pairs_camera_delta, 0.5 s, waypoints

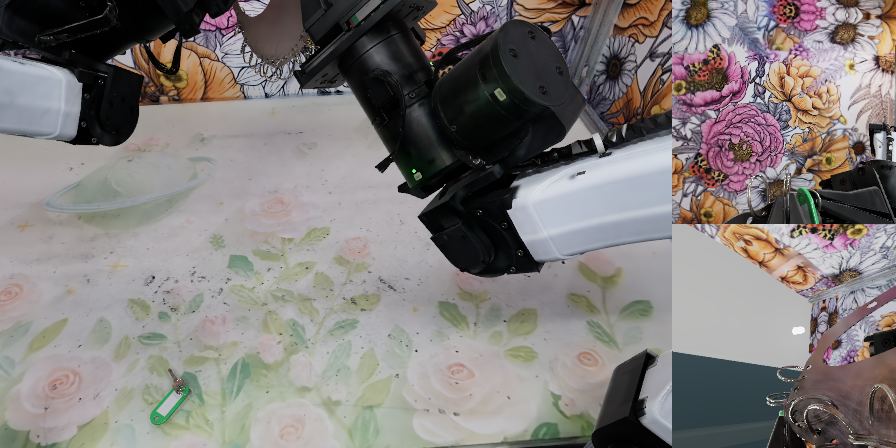R -21 -204 356, -53 -85 2, -72 46 52, 2. L -50 -224 368, 90 -29 -32, -3 70 -71, 2. Camera 512, -2 -71 -71

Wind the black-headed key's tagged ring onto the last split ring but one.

R: position x=-3 y=+1 z=+2 rotation rx=+0.1 ry=+0.0 rz=-1.3 grip=-2 | L: position x=+2 y=+5 z=+2 rotation rx=-0.7 ry=-0.3 rz=+1.3 grip=-2
